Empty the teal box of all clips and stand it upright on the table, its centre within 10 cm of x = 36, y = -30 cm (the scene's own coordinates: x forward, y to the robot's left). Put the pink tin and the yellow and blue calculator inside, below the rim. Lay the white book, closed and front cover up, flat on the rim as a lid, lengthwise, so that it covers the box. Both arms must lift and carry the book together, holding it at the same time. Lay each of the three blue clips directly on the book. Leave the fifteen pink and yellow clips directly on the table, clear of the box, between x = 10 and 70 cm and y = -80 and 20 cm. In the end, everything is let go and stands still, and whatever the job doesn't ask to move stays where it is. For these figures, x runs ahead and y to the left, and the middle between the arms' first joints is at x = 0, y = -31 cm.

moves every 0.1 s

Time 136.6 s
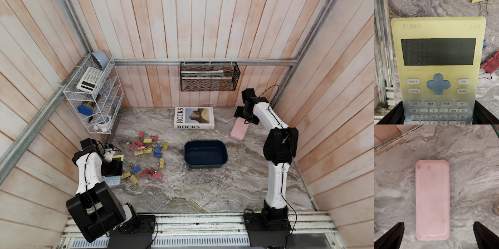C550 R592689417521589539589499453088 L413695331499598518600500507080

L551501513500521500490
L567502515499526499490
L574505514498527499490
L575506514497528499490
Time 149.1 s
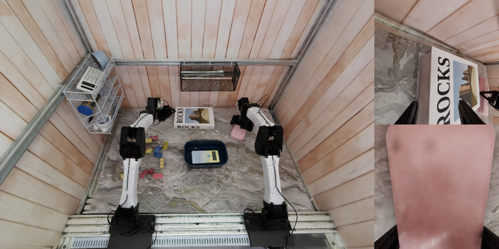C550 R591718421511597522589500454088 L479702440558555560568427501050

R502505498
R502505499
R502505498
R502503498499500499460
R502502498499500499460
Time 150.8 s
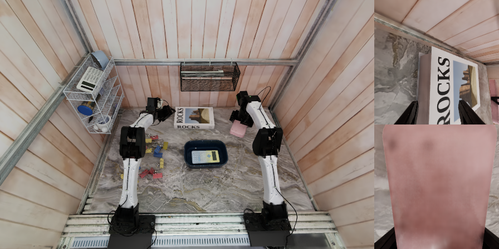C550 R586703417512598519590498456086 L479702440558555560568427501050

R491464495505502500490
R496472498504502500490
R498478498503502500490
R498479500504502500490
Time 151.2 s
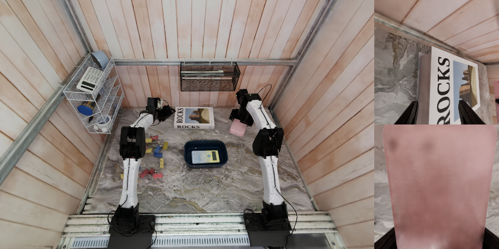C550 R585699416512597519590498456086 L479702440558555560568427501050

R498481500504502500490
R498482500504502500490
R498482500504502500490
R498483500504501500490
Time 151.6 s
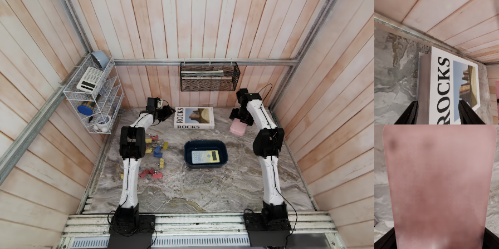C550 R585697416512597521589499454086 L479702440558555560568427501050

R498488500
R499495500
R500503500
R500508500
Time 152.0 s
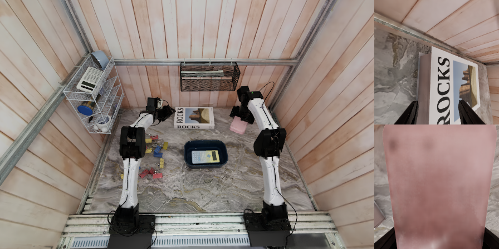C550 R585693416512596524589500454086 L479702440558555560568427501050

R500508500
R500508499
R500507499
R500507500
R500503501
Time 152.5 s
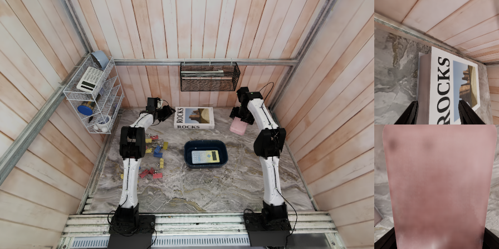C550 R585694416512597522589499454086 L479702440558555560568427501050

R500503501
R500503502
R500503501
R500503501
R500503501
R500502501
R500503501
R500502501
R500502501
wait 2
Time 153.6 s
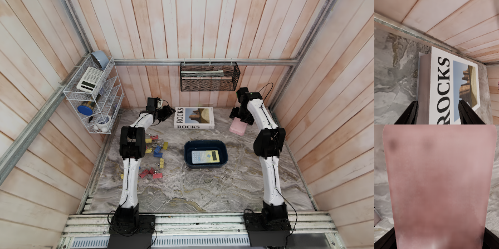C550 R585695416512597522589499454086 L479702440558555560568427501050

R500498501
R500498501
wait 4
R496500497499496500490
R492500493499492500490
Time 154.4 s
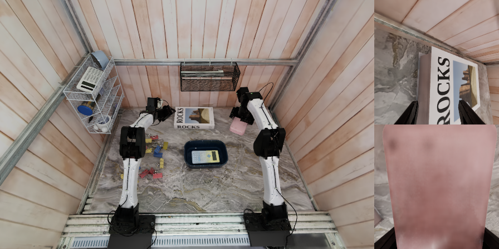C550 R585695416512597522589499455086 L479702440558555560568427501050

R481500484499481500490
R471496475500471501490
R461480472504461503490
R455468477509456505490
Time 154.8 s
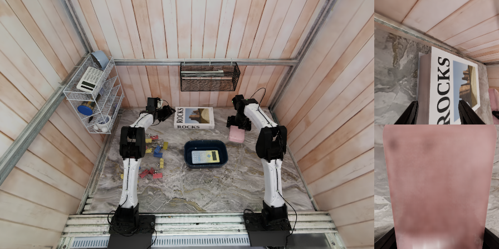C550 R578702405508598516598495480086 L479702440558555560568427501050

R453468479510453506490
R452476475508451505490
R453484471505450504490
R453487468504450504490
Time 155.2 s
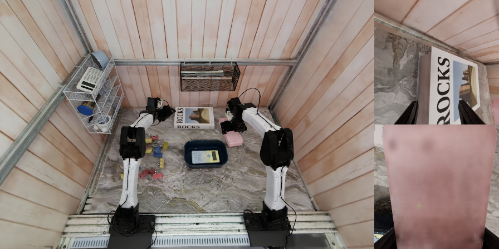C550 R566698397498598520598498519086 L479702440558555560568427501050

R453485467504450505490
R453483465504450505490
R454482464504450505490
R454484462503450505490
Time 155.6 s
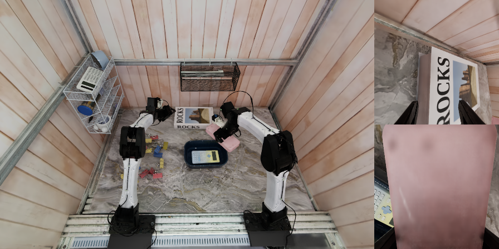C550 R553698387488598516578499562086 L479702440558555560568427501050

R454486460502450505490
R455487458501450505490
R456487456500450505490
R457486453499450505490
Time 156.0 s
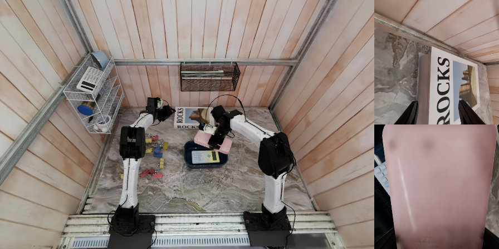C550 R538697377480598509535499594086 L479702440558555560568427501050

R462489455498454505490
R466491459498458505490
R479501472498471505490
R490513482498483505490
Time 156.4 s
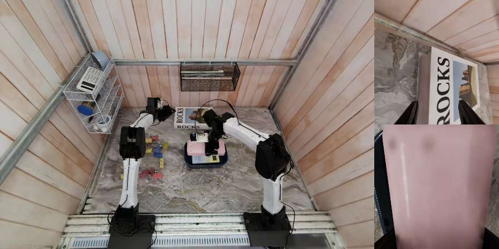C550 R529697368477597501499499600086 L479702440558555560568427501050

R498525489497492504490
R502534492497496503490
R501534496497498504490
R501535498497499504490
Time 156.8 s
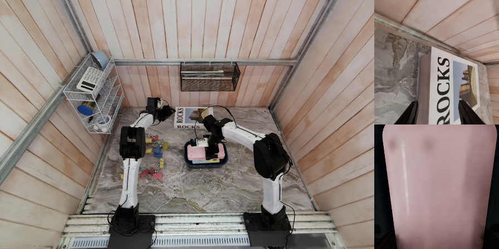C550 R530706367478597500496499600086 L479702440558555560568427501050

R500527498497499504490
R499520496498499504490
R497510495498499504490
R498505494497499504490
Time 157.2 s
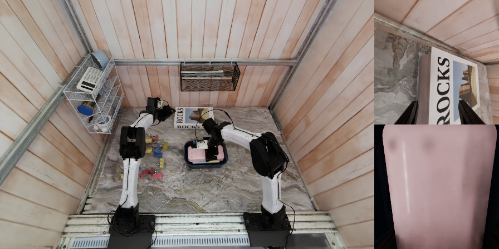C550 R530712368477597501496498600086 L479702440558555560568427501050

R498503493497499504490
R499503491496499503490
R500503490495499503514
R500503489495499503500
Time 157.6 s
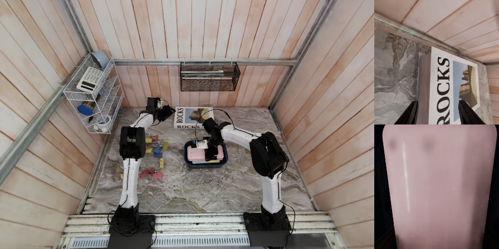C550 R530712368476597501496498600087 L479702440558555560568427501050

R500503490496499502500
R501502492497499501500
R500500495
R500499497
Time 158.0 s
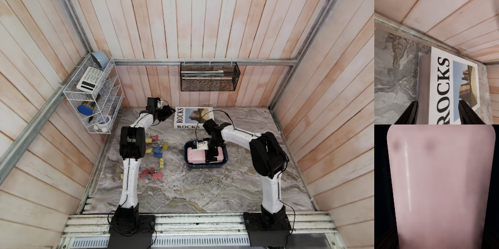C550 R530713366474597498496501600088 L479702440558555560568427501050

R501492498
R501487498
R501487499
R500487501
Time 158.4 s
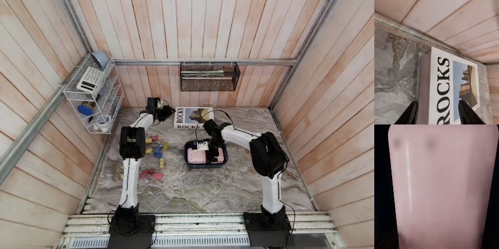C550 R530713365475597496495503600088 L479702440558555560568427501050

R499487504
R498487505
R498487505
R498487505503500502500
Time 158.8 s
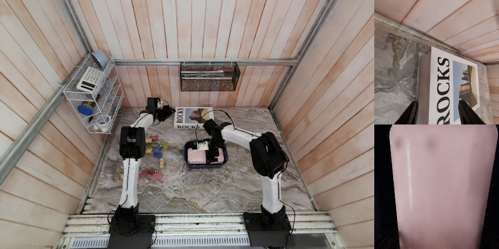C550 R530712365475597495495504600088 L479702440558555560568427501050

R498489505503500502500
R498491504
R499493504
R499497503
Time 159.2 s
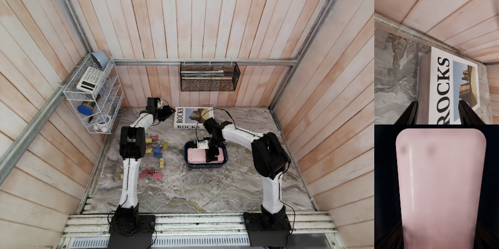C550 R530710365474596497495502600088 L479702440558555560568427501050

R500499502
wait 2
R500494501
R500487501
R500470501
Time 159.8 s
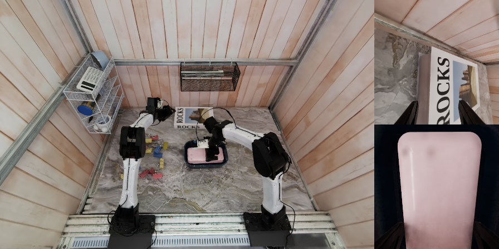C550 R530708366473596497495501600088 L479702440558555560568427501050

R500455501
R505461512498509504462
R511475520494518508462
R518496530489527512480
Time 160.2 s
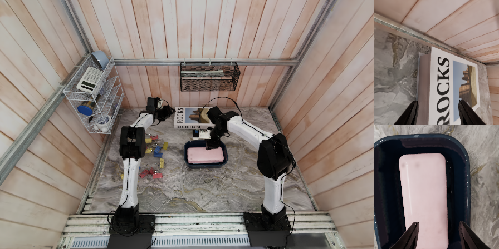C550 R529694372468595503500497600051 L479702440558555560568427501050

R518507537486533516500
R512512543486536519500
R506517546486536521500
R503518548486537522500
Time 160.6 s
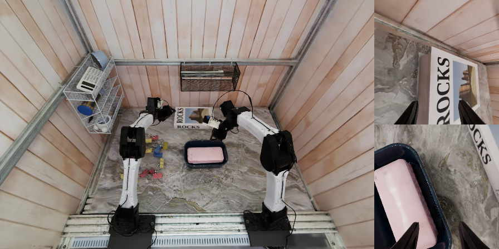C550 R538693385454588508534509594050 L479702440558555560568427501050

R503516551487537523500
R504513555488538524500
R505512557489538524500
R505512558489538525500
